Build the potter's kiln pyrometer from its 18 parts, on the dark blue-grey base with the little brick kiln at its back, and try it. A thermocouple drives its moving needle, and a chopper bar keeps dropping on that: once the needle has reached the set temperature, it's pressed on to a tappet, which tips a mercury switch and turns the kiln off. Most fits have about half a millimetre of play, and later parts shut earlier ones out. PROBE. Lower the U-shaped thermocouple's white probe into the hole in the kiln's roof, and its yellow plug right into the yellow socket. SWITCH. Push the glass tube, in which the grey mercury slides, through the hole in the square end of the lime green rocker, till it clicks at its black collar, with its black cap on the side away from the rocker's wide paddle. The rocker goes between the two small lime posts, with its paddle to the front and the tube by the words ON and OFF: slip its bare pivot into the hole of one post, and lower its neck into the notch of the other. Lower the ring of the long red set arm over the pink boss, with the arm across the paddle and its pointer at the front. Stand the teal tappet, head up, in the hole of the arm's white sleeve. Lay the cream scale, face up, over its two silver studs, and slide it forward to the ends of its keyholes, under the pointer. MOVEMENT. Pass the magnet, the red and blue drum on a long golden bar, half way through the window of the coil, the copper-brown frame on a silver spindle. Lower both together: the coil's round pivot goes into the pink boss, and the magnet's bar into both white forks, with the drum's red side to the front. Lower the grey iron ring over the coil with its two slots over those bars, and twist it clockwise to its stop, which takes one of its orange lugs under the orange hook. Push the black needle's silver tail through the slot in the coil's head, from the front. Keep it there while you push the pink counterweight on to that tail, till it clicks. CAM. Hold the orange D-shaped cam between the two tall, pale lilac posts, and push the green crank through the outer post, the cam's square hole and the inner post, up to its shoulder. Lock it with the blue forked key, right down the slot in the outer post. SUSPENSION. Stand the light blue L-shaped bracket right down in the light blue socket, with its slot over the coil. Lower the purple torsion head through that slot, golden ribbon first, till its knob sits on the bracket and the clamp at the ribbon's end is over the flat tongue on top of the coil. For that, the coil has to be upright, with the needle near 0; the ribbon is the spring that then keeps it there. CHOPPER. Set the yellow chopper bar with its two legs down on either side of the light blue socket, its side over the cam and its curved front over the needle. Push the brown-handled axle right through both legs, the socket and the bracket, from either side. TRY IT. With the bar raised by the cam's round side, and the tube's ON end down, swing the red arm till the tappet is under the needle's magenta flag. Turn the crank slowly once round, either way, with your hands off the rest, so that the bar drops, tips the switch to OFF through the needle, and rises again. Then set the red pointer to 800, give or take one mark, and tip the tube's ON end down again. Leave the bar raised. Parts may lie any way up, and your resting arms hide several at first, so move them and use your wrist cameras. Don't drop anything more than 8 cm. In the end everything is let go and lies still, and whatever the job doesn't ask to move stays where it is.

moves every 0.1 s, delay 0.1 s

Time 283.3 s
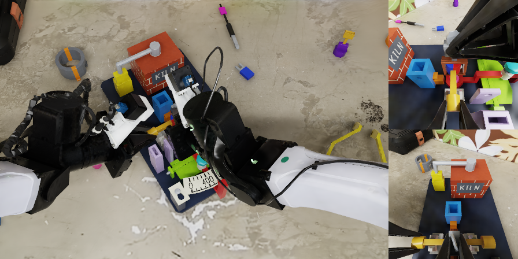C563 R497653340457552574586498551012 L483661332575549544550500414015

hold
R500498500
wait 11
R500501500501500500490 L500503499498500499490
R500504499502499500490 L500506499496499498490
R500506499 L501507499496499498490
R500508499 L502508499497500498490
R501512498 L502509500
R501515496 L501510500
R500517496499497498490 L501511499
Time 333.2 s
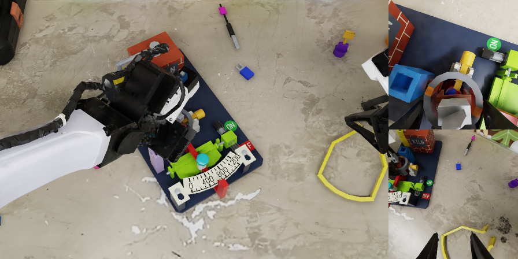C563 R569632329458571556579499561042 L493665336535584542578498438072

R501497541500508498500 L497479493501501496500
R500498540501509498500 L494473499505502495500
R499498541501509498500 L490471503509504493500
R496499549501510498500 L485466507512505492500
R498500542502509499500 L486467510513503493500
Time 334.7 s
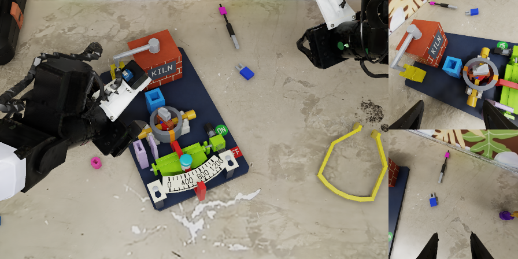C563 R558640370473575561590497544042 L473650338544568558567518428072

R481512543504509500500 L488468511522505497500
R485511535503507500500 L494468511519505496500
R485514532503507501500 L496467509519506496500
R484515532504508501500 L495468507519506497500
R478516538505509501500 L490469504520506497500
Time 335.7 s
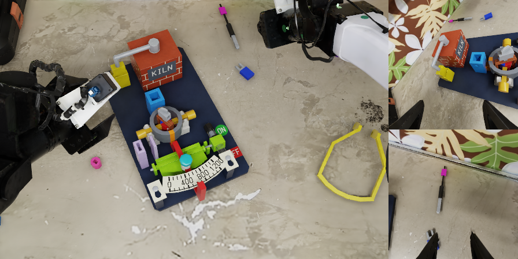C563 R543652391479572566595497532042 L460643340543552574559545433072

R480521523503506501500 L495472502516504498500
R483519522504506501500 L495476501514503498500
R483517523505506501500 L493478500513502498500
R482518521504506501500 L495478500512501498500
R486516516503505501500 L498478501511502497500
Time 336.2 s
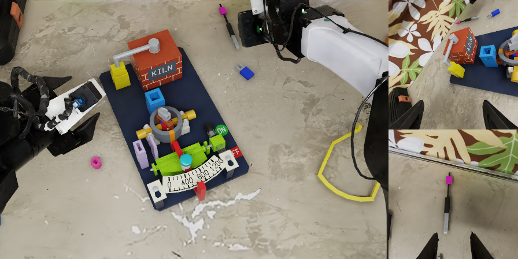C563 R535660397482571568596498528042 L454641340541546579556555438072

R491514514502504501500 L502479502509502496500
R495512512502503500500 L504480503508502495500
R496512512 L506481502507502495500
R496513511501501500500 L506481502507502495500
R495515509 L506482502506502495500
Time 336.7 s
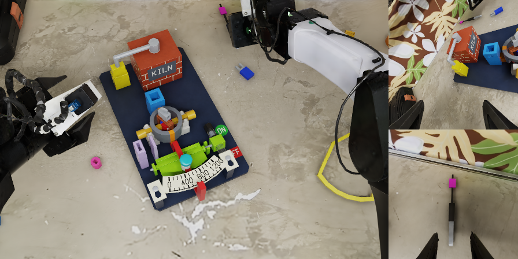C563 R531663400482571569596498527042 L453640339540544580555558440072

R495515509 L506482502506502495500
R495515508500500499500 L506484502505502495500
R495513507 L505488501504501495500
R495510506 L503493501502501497500
R496509503 L502497500
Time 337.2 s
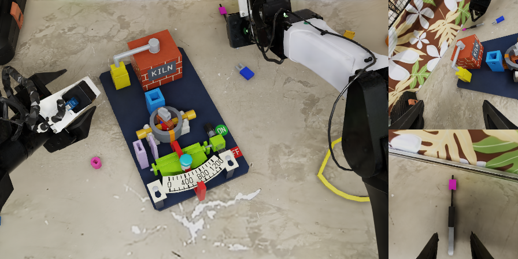C563 R531666402482571568596498527042 L454636340543539582556560442072

R496509503
R496509502
R497510502
R497509502
R498505502
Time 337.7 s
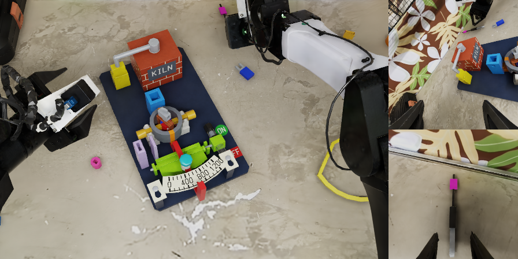C563 R530668402482571568596498527042 L454635340544537582556559443072

R500500503
R501495503
R501495503
R501496502
R501497501
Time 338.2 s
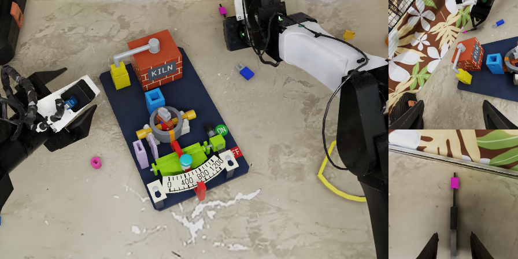C563 R530669402483571568596498527042 L454635340544537582556559443072

R501498500
hold
hold
hold
hold
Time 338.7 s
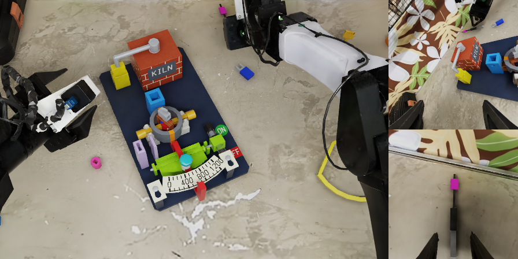C563 R530668403483571569596497527042 L454635340544538582556559442072

hold
R499505506500502500500
R498512512501503501500
R497518515500503500500
R498527511497502500500
R499529507495501499500
R500523502495500499500
R501517502496500499500
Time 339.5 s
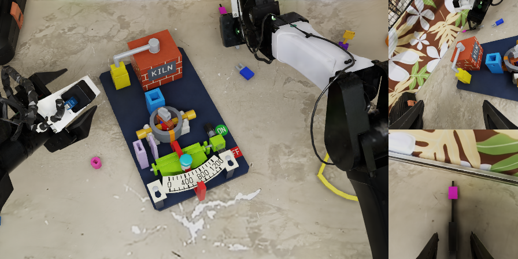C563 R528672408484569570597497525042 L454635340544538581556559442072

R501514503497500500500
R501514505
R501517504497500500500
R499515501
R497512500498500500500
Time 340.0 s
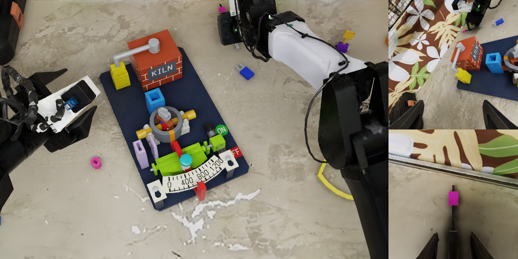C563 R527674411484569571597497525042 L454635340544538581556559442072

R498509498
R500509498
R500509499
R500509498
R500509498
R500509499
R500509499
R500508499
R500505499
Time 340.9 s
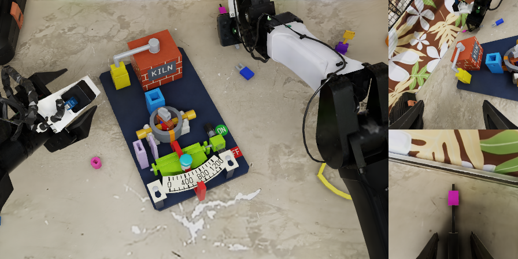C563 R527676411484569570597497525042 L454635340544538581556559442072

hold
hold
R500500499500500500460
R500500500500500500460
R500501499500500500479
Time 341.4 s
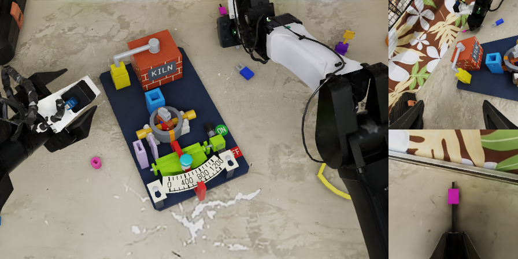C563 R527676411484570570597498525016 L454635340544538581556559442072

R500500500500500500490
R500501499500500500490
R500500499500500500490
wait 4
R501492492 L514494499507502499495
R502483485500500502490 L528489498513503499495
R503482483 L529489497514504499495
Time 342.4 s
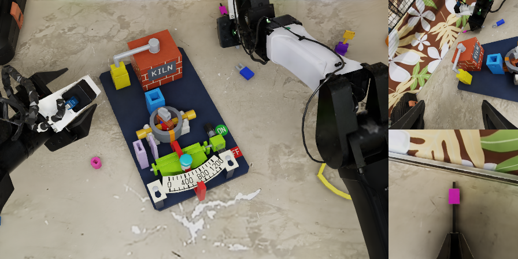C563 R527676411484569571597498524011 L455635340544537582556560443070

R495475475495499506490 L529494491513504498495
R486468472493498511490 L528498487512504497495
R481464468492497513490 L529500485511504497495
R476458467491497516490 L531497480512506496495
R473455468491497517490 L528494478513506495495
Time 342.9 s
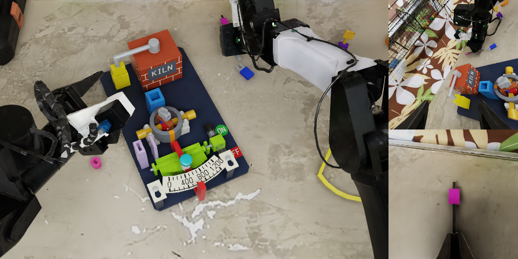C563 R527675401480574564597506523011 L471629336554519582552569450060

R475457470491498517490 L526493476513506494495
R477459468490498517490 L525492473512506493495
R478462465488498517490 L524491471512506492495
R479464466488499517490 L522491471511505492495
R478462464487499517490 L521492469511506492495
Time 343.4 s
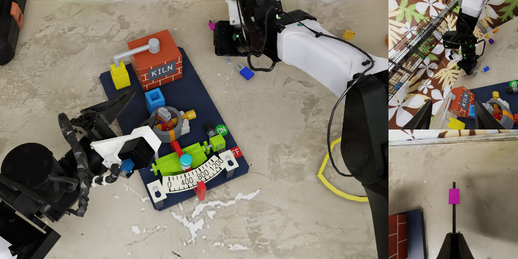C563 R519667390466577554594527521011 L484624325564502577552573455051

R478460461486499517490 L519491468510506491495
R481462464487499515490 L514493472509505492495
R481459461486499516490 L514498484505504495495
R481459459485499517490 L514504497502502498495
R484463463487499514490 L512508502499501501495
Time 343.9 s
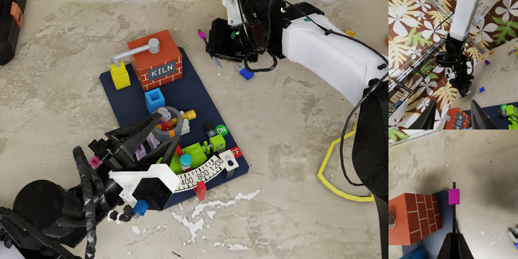C563 R513660379453578541588545514011 L493621315571488569554573457042

R483461461487499514490 L508505502
R483460459485499515490 L503501500
R485464463487499513490 L501504500
R486461461486499513490 L500505500
R486460457484499514490 L500505500
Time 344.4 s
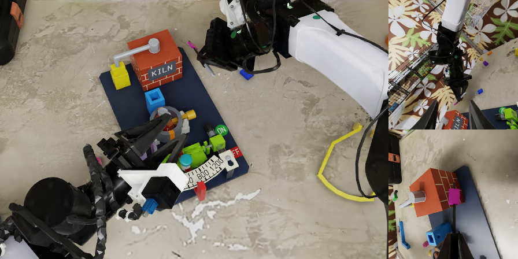C563 R508653368444577529581558504011 L496621316572488569553573457038

R488463461486499512490 L500505500
R488461458485499513490 L500505500
R488460455483499513490 L500504500
R490464460485498511490 L500503499
R491462457484498512490 L500502499
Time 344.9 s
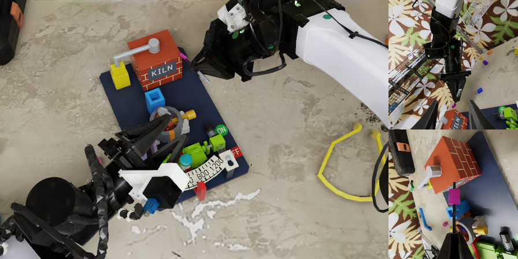C563 R504645355434574516573568489011 L496622316572489569553573457038

R491460454483499512490 L500502499
R493464459485499511490 L499502500
R492461456484498511490 L499502500
R493461455482498512490 L499503500
R495466459484498510490 L499502500
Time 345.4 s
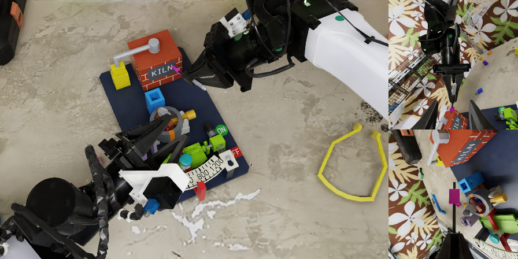C563 R501636343427568503566571475011 L496622316572488569553573457038

R496467460485498510490 L499502500
R496468463486498509490 L499502500
R496470464487498509490
R497472469490498508490
R499481476494498506490
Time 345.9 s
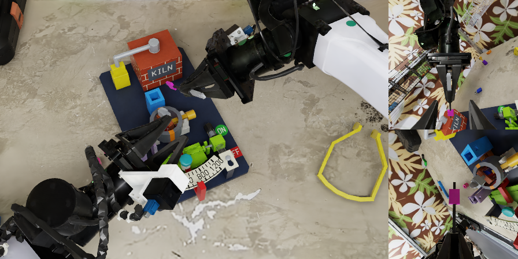C563 R499631333422562493560571462011 L496622316572489569553573457038

R500487483497498504490
R501492487499498504490
R500492490501498504490
R500491492502498504490
R500488493503498504490
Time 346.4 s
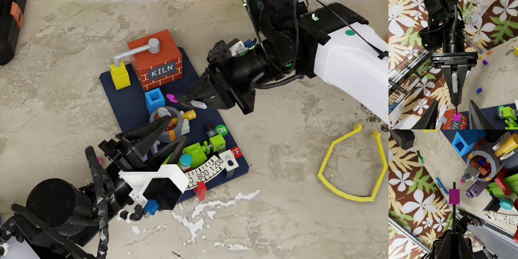C563 R500633330422561490559568458011 L496622316572489569553573457038

R500487494504498504490
R500485493503498504490
R500483493503498504490
R500481494503498504490
R500481493503498504490
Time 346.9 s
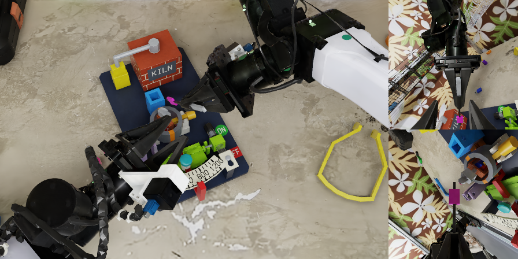C563 R500635330422561490559569458011 L496622316572489569553573457038

R500481493503498504490
R500481493503498504490
R500483493502498503490
R500489495501498502490
R500497497
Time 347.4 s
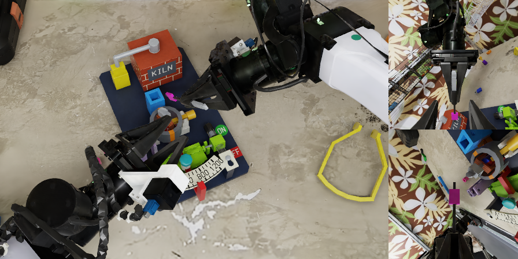C563 R500631329420559491557572460011 L496622316572489569553573457038

hold
hold
hold
hold
R499500502
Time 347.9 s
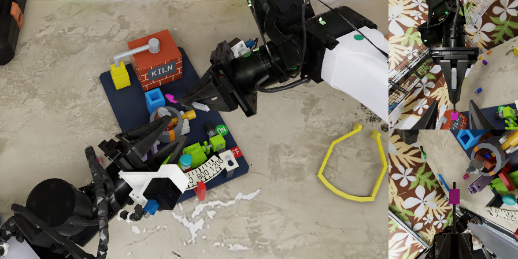C563 R500630328420559490558571460011 L496622316572489569553573457038

R499500502
R499500502
R499502502
R499502501
R500503501
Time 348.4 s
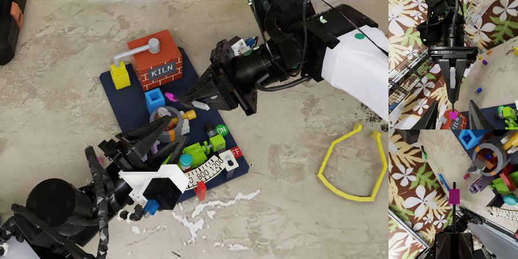C563 R500630328420559490557572461011 L496622316572489569553573457038

R500503501
R500503501
R500503501
R500503501
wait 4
L507502506497499499500
L514503512493498498500
L513502512494498498500
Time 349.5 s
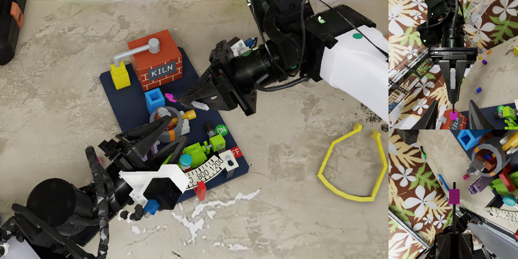C563 R500630328420559490558572461011 L496623316572490569552573456038

L515495514497499497500
L513492514
L514491515
L511490512
L510490510
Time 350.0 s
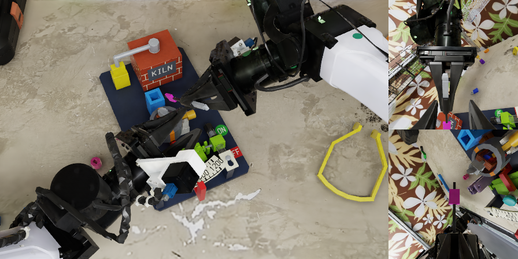C563 R500630328420559490558572461011 L501625320572493570553571453038

L509492509
L509493510
L509493510
L507491507502499498500
L505489505504499498500
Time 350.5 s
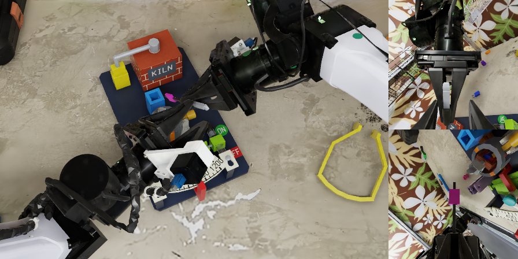C563 R500630328420559490558572461011 L504623323571493570553571453038

L503489503503499498500
L503489503504499498500
L503489503503499498500
L503489503503499498500
L503489503503499498500
L503489503503499498500
L502490502503499498500
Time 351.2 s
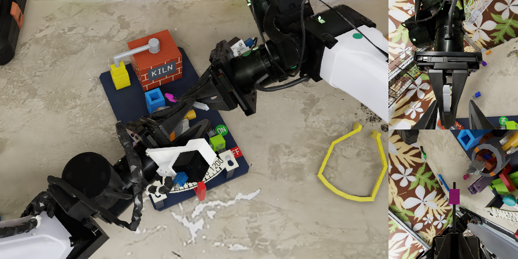C563 R500630328420559490558572461011 L504623324571492570553571454038

L501494501
L500498501
hold
hold
L500499500500500500461
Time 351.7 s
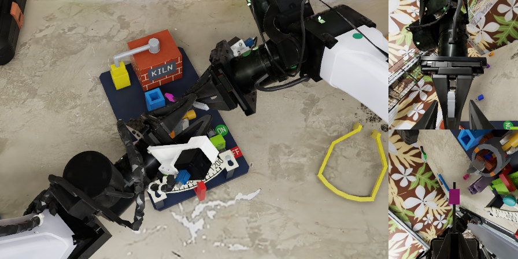C563 R500630328420559490558572461011 L505621324571490570554571456038

L500499500500500500461
L500499500500500500484
L500500499500501500493
L500500500500501500493
L500500500500501500493
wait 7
R500500499500500500514 L501499499
R501500498499499500514 L501498499
